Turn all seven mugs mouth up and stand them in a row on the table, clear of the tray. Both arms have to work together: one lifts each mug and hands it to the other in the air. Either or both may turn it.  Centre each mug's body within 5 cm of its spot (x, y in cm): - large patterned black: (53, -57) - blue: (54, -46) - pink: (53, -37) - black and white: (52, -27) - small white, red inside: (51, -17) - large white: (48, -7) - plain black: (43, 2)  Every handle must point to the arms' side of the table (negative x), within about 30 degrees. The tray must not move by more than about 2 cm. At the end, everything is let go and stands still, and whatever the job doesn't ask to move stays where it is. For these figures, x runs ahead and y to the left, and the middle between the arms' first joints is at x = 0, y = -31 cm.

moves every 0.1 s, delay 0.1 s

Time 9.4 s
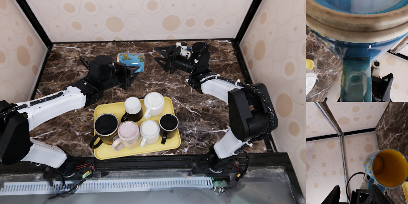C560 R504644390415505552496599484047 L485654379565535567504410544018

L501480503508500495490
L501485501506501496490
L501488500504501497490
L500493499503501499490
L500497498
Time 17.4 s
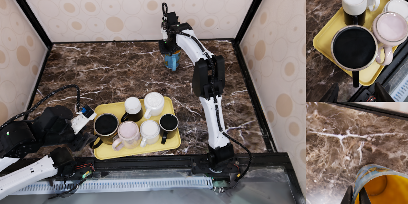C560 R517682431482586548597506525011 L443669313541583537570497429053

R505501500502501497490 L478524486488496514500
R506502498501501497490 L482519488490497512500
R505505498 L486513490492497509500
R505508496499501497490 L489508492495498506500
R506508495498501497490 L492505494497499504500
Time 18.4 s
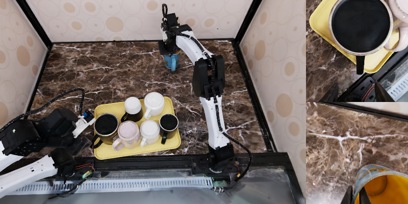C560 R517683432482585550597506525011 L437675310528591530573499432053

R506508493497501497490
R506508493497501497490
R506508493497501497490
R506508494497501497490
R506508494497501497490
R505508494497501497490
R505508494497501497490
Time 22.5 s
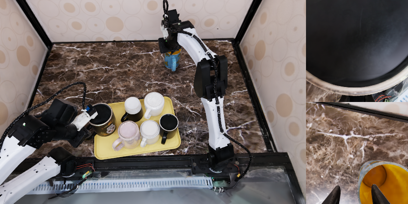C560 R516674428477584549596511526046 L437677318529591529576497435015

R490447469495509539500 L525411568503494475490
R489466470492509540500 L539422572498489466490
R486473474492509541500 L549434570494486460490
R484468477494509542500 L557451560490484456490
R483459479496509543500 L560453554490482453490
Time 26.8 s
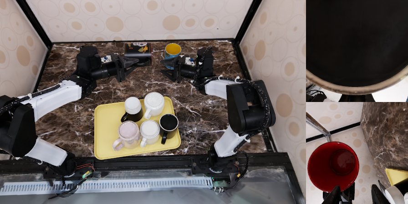C560 R511660387411517542503594467046 L486645379588516544498407537015

L500503500
L499503500
R488504506499500500508 L500503500
R476508512499500500508 L500503500
R466508518500499501505 L500503500
R461501522503500502500 L500503500
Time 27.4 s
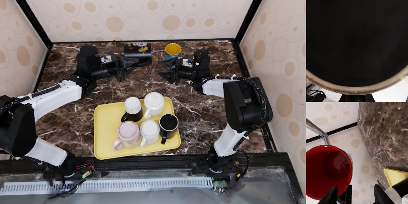C560 R507665388411521540504593462053 L486645379588516544498407537015

R466492524506501503500 L500503500
R470489523506502503500 L500503500
R480487518506502503500 L500503500
R488486513506502503500 L500503500
R494486509505502503500 L500503500
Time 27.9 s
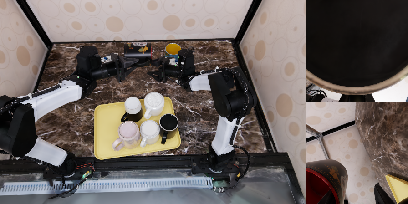C560 R495669393410521539505592462054 L486645379588516544498407537015

R496485507505501503500 L500503500
R496486506505501502500 L500503500
R496486506505500502500 L500502500
R496486506504500502500
R496488504504500502500
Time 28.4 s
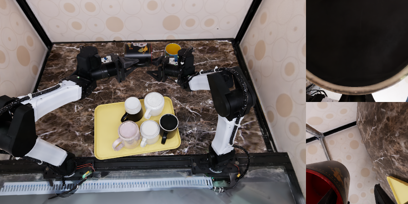C560 R495668394410519540504593463054 L486645379588516544498407537015

R497493502
R499498500
hold
hold
hold
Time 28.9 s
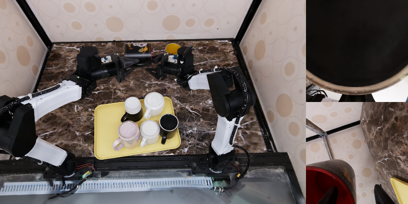C560 R494665395410517540502594466054 L486645379588516544498407537015

R500501500500500500460
R500501500500500500460
R500501500500500500474
R500501500499500500494
hold
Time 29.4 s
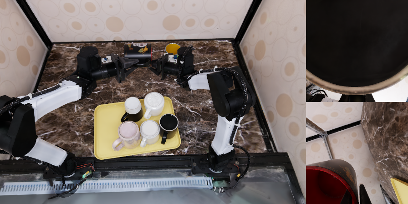C560 R494665395410516540502594467012 L486645379588516544498407538015

hold
hold
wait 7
R497481498507498502490 L497526496490500504540
R495461496515495505490 L494552492478499508540
R498463498515494504492 L486555481477501510529
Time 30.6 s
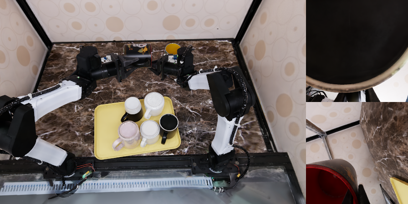C560 R494667395410518540503593464009 L486644379588515544498407536039

R500460500517493503492 L478558471476502513500
R511462506518492499492 L467556454483505518500
R521463510519492495492 L459550443491507522500
R534462514521492491492 L461556433499512529500
R541462512522492487492 L468567428502517534500
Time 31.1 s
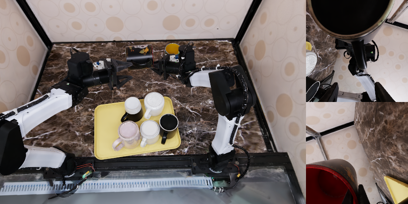C560 R496668396410523537508592463009 L479646370588520542506406532053

R544458508523490484492 L473578426503519540500
R544454503524488482492 L473585425504520543500
R547449501525486480492 L471584424505519546500
R550447500525486478492 L467582426507517548500
R557445504526487475492 L464580430508516549500
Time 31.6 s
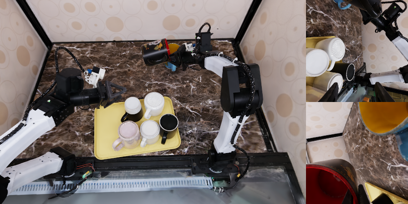C560 R520667406420544540536589473009 L472651344585539535545412489053

R564449508525488472492 L461580433509514549500
R572455514524490467492 L460578442508511548500
R577464518522492464492 L459574450507508546500
R581472524520495458492 L458568462507504544500
R582474529520497454492 L457566470507502543500
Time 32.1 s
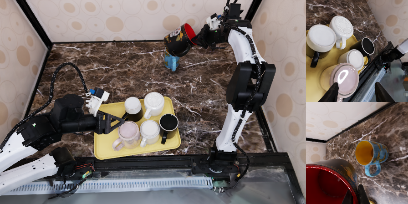C560 R550651417441562551572570498009 L470659320577556532564442449053

R562494529516497453492 L456562477509499540500
R542514527510497453492 L455557482510498539500
R514534521503496460492 L456553485511498537500
R493542522500495466492 L458549489513498535500
R483537520502494476492 L460545493513497532500
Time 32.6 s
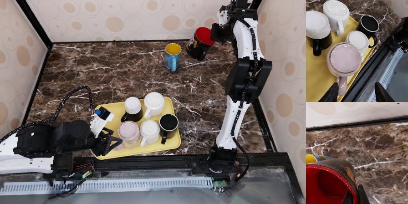C560 R571661427482582554598520503009 L469665307568565533564468430053

R484529519505495483492 L462542497513496531500
R493515517508498490492 L463540503511494529500
R497505517511499494492 L464536507510494527500
R500498516511500497492 L464531512509493524500
R498495514510499499492 L466528513508493522500
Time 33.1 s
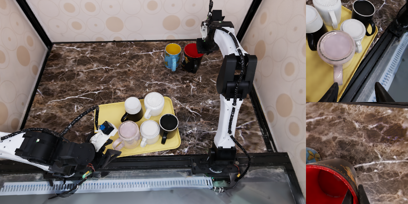C560 R565679428495589546600502508009 L468669300564569534561482423053

R498489512510499500492 L467527513507492521500
R498489511509498501492 L468527514506492520500
R498491508507498501492 L468527514506492520500
R498491507506498501492 L468526515506493520500
R499495506505499500492 L468526514506493520500
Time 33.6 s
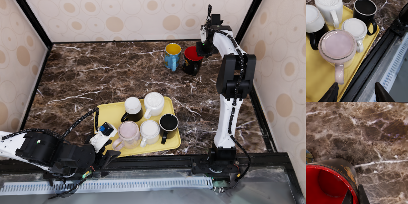C560 R566684428497589546600499508009 L467670299562569536562485423053

R499500504503499500492 L469525512505494519500
R500505502502499500492 L471522510504496517500
R502510499500500500492 L474518508503498515500
R501510499 L478516506503499513500
R501509498 L481514504502500511500
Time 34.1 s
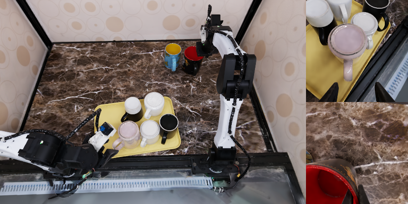C560 R566684428497588547600499508009 L464673302554573541567492426053

R500509498 L485511503502500509500
R500509498 L489508502501500507500
R500509498 L493505501501500504500
R501509498 L497502500
R500509497
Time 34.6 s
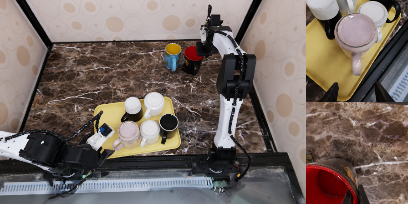C560 R566684428497588547600499508009 L460676303547577543568499426053

R500509497
R499509497
R500509497
R500509497
R500509497
R499509497
R499509497
R499509497
R500507498 L504513502499500499495
R500505498 L507526504499500499495
R500503499 L510543507
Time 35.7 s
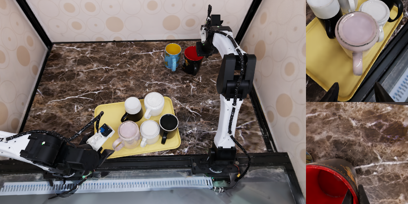C560 R566684428497588547600499508009 L459678303546577544569500427050

R500501500500500500492 L515550507499500499500
L519542504498502497500
L522532500497503495500
L522514498497503492500
L519505497497503492500
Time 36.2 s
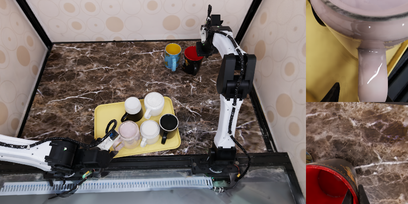C560 R566684428497588547600499508009 L459697307540579547571506430049

L514500496497503494500
L509500497497503496500
L505501497497503498500
L503502497497503499500
L503502496498503499500
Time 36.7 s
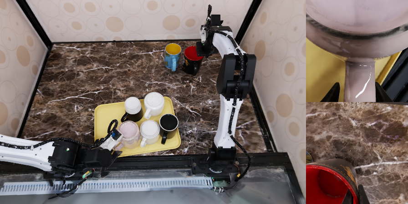C560 R566684428497588547600499508009 L463697307545577546571502429049

L503502496498502499500
L503501497
L502500498
hold
hold
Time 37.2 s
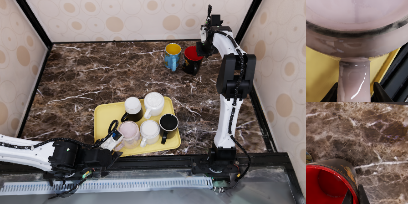C560 R566684428497588547600499508009 L464698307546577544569500428049

hold
hold
hold
R499496499500499500538 L500500501500500500460
R497490497500498499538 L500500500500500500460
R497486497501499499527 L500493503501499499471
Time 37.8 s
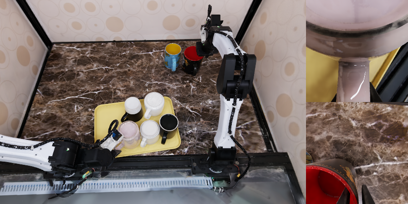C560 R566684428497588547600499508019 L464698307546577544569500428029

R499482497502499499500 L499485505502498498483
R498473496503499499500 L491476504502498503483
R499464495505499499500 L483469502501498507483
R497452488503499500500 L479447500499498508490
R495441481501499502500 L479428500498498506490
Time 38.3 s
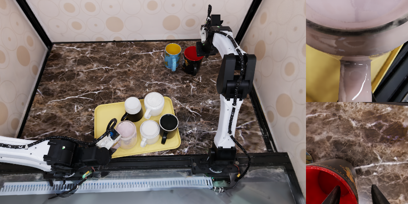C560 R566684428497588547600499508046 L460696307542580543569504427018

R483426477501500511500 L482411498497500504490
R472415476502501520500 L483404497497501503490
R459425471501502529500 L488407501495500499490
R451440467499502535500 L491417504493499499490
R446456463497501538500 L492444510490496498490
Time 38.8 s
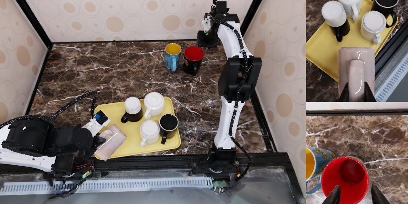C560 R560665425484585550599515505046 L457659306543582538569497428012

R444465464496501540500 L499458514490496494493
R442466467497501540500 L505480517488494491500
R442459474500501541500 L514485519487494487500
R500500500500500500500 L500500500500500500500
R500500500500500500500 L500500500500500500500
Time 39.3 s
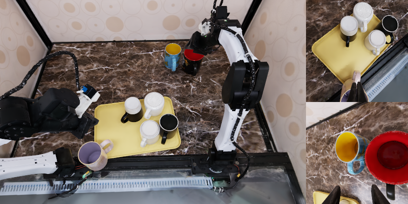C560 R544661413454577545584554496046 L455646316544582536580482443000

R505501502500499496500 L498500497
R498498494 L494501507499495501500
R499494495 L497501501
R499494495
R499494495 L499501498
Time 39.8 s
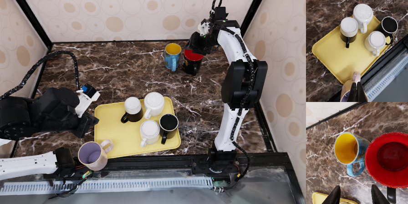C560 R544663415455577545585552496046 L455645315545581537579483442000

R499494495 L497506489500510504540
R499494496 L495511481500520507540
R499494497 L490517471500530510529
R499493498 L487521464501537511505
R499492500 L485525458501542512500
R499492501 L483527455501546513500
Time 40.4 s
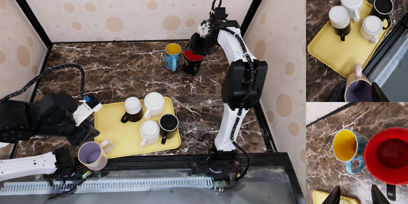C560 R544664413455579543586552495046 L452651308545585526563490423043

R499492501 L483527455501546513500
R499494501 L483527455501546513500
R499495500 L485524459500542511500
R499495500 L486521464500536510500
R500495500 L488515474500526507500
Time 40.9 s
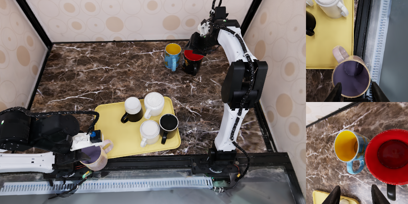C560 R544663414455578543586552496046 L448660292540592504516497401043

R500496500 L490511480500520506500
R500497500 L493506488499512504500
L494504492499507503500
L495503495499504502500
L495503495499503502500
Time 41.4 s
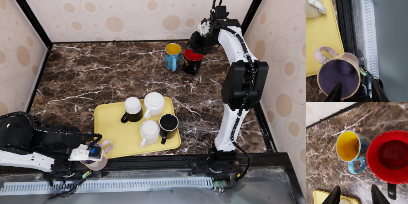C560 R544662414455577544585552497046 L445664285534594495491498400043

L496502496499502502500
L496501497
L496501497
L496501498
L497501498
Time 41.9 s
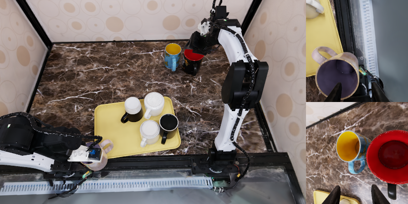C560 R544662414455577544585552497046 L445665285533594494489498401043

L498501498
hold
hold
hold
hold
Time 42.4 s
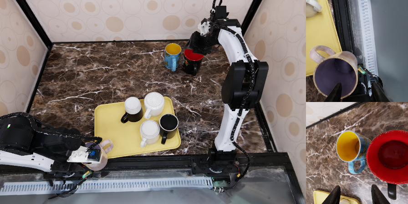C560 R544662414455577544585552497046 L444665284532594493489497401043

L501510500500499500494
L502520501500499500494
L505531501
L510534502501497497500
L513528501501498495500
L515521502501497494500
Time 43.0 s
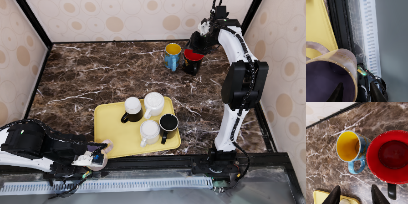C560 R544662414455577544585552497046 L443677284527596493489496401038

L515510503501497493500
L512505503501497494500
L509500503501498496500
L507499503501498497500
L506498503501498497500
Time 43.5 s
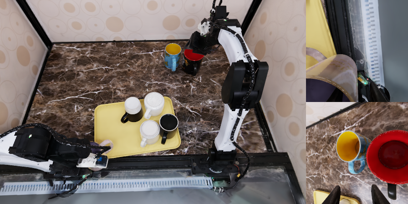C560 R544662414455577544585552497046 L445682284531595493489497401038

L506498503501498497500
L505498503501498497500
L504499502
L503499502
L502500501
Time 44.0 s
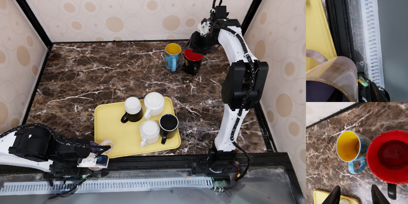C560 R544662414455577544585552497046 L446681284533594493490497401038

hold
hold
hold
hold
hold
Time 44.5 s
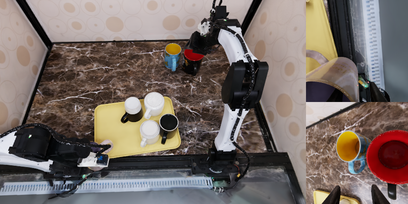C560 R544662414455577544585552497046 L446681284533594494491497400038

hold
L500500500500500500462
L500500500500500500462
L500500500500501500485
L499500500500501501490
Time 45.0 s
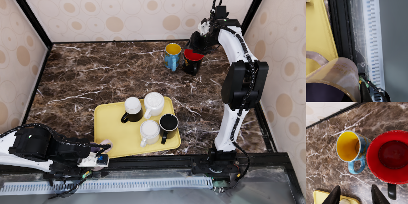C560 R544661414455577544585552497046 L447681284534594494491497400011

L499500500500501501490
L499500499500501501490
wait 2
R498498501504497499500 L501493500501503500490
R496495502509494498500 L502486500502505498490
R492493498514488496500 L503473502502507498490
R489489492517484494500 L505460504502509497490
R484483486522479492500 L508455510501508495490
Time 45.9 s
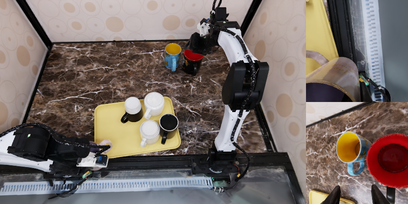C560 R544662414454576546587550504046 L446679285532595494489498401011

R478480482526475491500 L508459515501508494490
R473480477528471491500 L503469518502508496490
R472481476530469490500 L500475519502510497490
R473482476530468490500 L500475519501512497490
R473484476531468489500 L501474521502512496490
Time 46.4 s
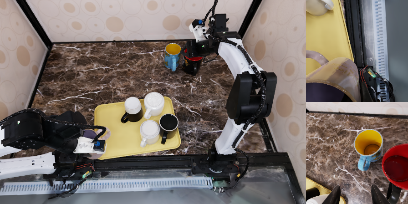C560 R537657404446567552584534543046 L446669294533594497493499400011

R472484476531468489500 L502471526503513495490
R472485474531468489500 L503470531504513495490
R472485474530468490500 L505465550508512496490
R473486473530468490500 L508462567511512498490
R473487472530468490500 L519465583518518500490
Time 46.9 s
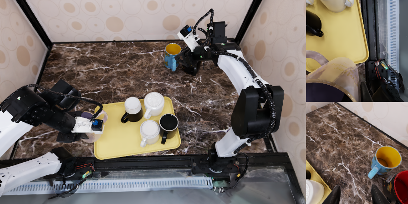C560 R529652394435556551563503578046 L443661309530595499493501400011

R473489470529468489500 L528470592524523503490
R473490470529468489500 L540479591531530506490
R474491469528468489500 L548484590535533508490
R474492469527469490500 L555487583536535508490
R475493469525470491500 L559488582535534508490
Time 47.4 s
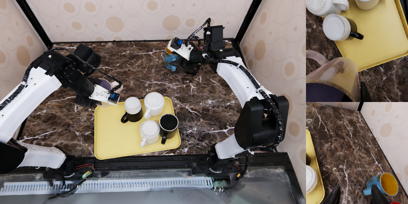C560 R520646384423548543527464589046 L454657341520597512465518408011

R478496471520474492500 L553487574532529507490
R481499473516477493500 L548484568530524505490
R486501478511483494500 L538480554525518502490
R489501482507487496500 L531477543521514499490
R492500486504491498500 L523476532517509497490
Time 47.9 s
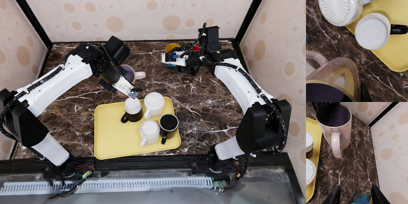C560 R513643377417545533500441581046 L469662360515595527436530429011

R494500489501494499500 L518476524514507496490
R496500491499496500500 L515477519512504496490
R497501491498497500500 L514477516511503495490
R497501492497497500500 L514477516510503494490
R497501492497497500500 L513477515510502494490
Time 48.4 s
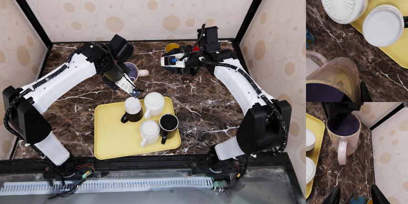C560 R512643376416545531494436576046 L471662365514594532430532436011

R497501492496498500500 L513477515509502494490
R497500494497498501500 L512479513508501494490
R498499496 L509485510506501496490
R499498499 L505494505503501498490
hold
